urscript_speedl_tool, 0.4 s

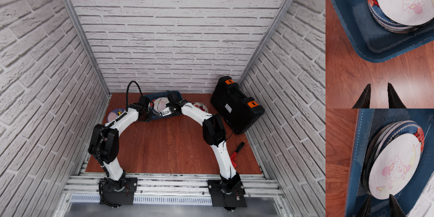R 55 806 631, -25 82 51, -43 -57 70, 26. L -113 767 526, 8 90 42, 98 0 -20, 26. Camera 886, 1 78 63, 100 -1 0

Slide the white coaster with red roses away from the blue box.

speedl(in_tool([0.000, 0.009, -0.022, -0.04, 0.00, 0.00]), a=5) # right
rq_move(184) # right
speedl(in_tool([0.000, 0.000, 0.000, 0.00, 0.00, 0.00]), a=5) # left
rq_move(184) # left
